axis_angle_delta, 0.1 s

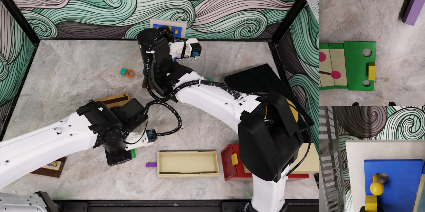R 512 -32 269, 97 -19 -13, -13 1 -99, 9. L 174 107 86, 0 -1 -100, -95 -30 0, 30. Camera 11 -5 708, 47 -1 -88, 0 -100 1

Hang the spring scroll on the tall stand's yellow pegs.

right position: -0.5 -0.1 0.7; rotation: 0.72 -0.70 -0.01 0.5; gripper: 0.0
left gripper: 2.9
